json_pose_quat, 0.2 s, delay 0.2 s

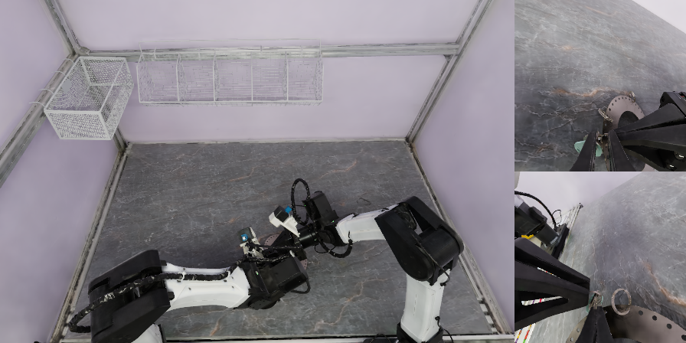R 249 16 72, -25 91 -32, 86 6 -50, 2. L 235 42 91, 79 0 -62, 25 -91 33, 11. Camera -119 62 871, 64 -1 -77, -2 -100 0
{"right": {"position": [0.249, 0.016, 0.072], "rotation": [0.542, -0.653, -0.485, -0.211], "gripper": 0.002}, "left": {"position": [0.235, 0.042, 0.091], "rotation": [0.094, 0.879, 0.189, 0.428], "gripper": 0.011}}

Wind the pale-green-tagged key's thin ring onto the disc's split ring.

{"right": {"position": [0.247, 0.015, 0.070], "rotation": [0.543, -0.654, -0.484, -0.209], "gripper": 0.000}, "left": {"position": [0.233, 0.049, 0.102], "rotation": [0.082, 0.879, 0.190, 0.430]}}
